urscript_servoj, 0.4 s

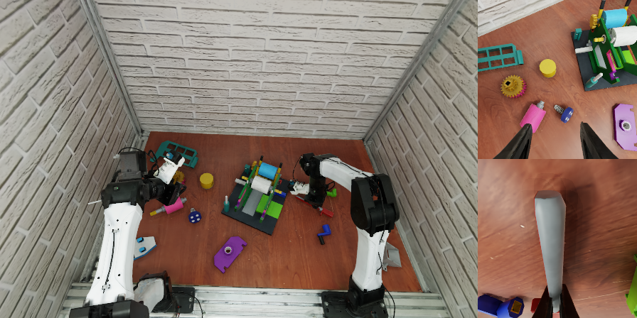R joints 15 122 87 -66 10 -45, 348 -243 25, -14 -21 -97, 87 -50 -2, 9. L joints 10 64 65 -56 27 33, 286 274 249, 58 -37 -73, -53 -85 0, 49. Camera -111 93 905, 61 -2 -79, 2 -100 4
servoj([0.2568, 2.1270, 1.5260, -1.1490, 0.1685, -0.7817]) # right
rq_move(229) # right
servoj([0.1711, 1.1097, 1.1262, -0.9698, 0.4758, 0.5729]) # left
rq_move(120) # left

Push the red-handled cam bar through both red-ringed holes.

servoj([0.2566, 2.1428, 1.5082, -1.1141, 0.1672, -0.7809]) # right
rq_move(255) # right
rq_move(119) # left
